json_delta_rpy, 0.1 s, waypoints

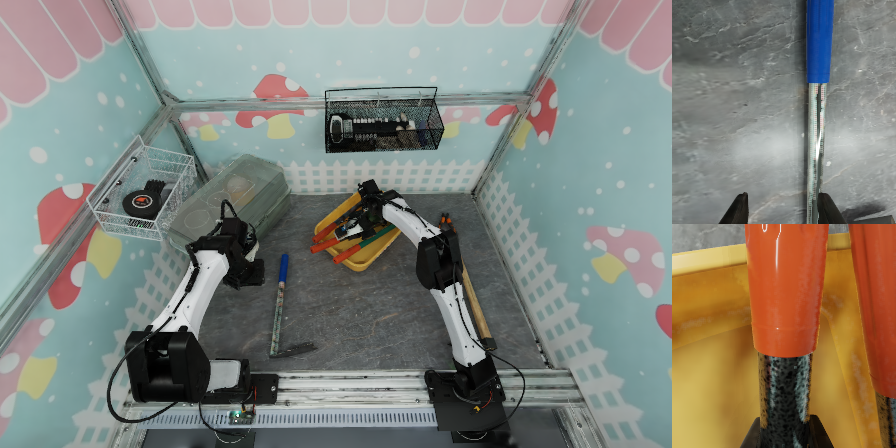R 475 -8 66, 7 51 -86, 82 46 34, 22. L 257 281 139, 16 -11 -98, 1 -99 11, 39. Camera -122 42 882, 62 0 -78, -1 -100 0

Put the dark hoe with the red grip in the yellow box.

{"right": {"position": {"x": 0.6, "y": 2.0, "z": 0.9}, "rotation": {"roll": 0.5, "pitch": -0.1, "yaw": 0.5}, "grip": 0.00}, "left": {"rotation": {"roll": 0.4, "pitch": -0.8, "yaw": 0.1}, "grip": 0.42}}
